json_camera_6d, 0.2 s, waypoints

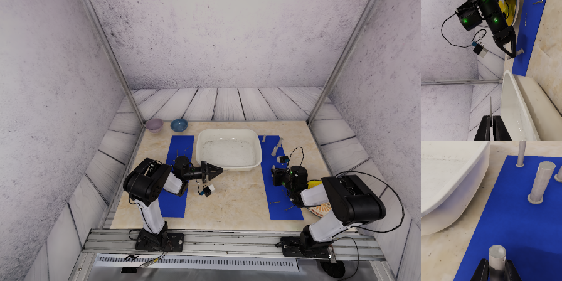R 334 156 928, -22 -31 92, 97 -14 19, 13. L 45 141 832, 99 -9 9, -1 67 74, 2. Camera 862, -4 -65 -76
{"right": {"position": [0.334, 0.156, 0.928], "rotation": [-0.072, -0.939, -0.336, 0.972, -0.142, 0.188], "gripper": 0.013}, "left": {"position": [0.045, 0.141, 0.832], "rotation": [0.127, 0.740, -0.660, -0.013, 0.667, 0.745], "gripper": 0.002}}

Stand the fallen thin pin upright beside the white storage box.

{"right": {"position": [0.329, 0.138, 0.909], "rotation": [-0.032, -0.902, -0.430, 0.999, -0.020, -0.032], "gripper": 0.000}, "left": {"position": [0.045, 0.141, 0.832], "rotation": [0.128, 0.740, -0.660, -0.016, 0.667, 0.745], "gripper": 0.000}}
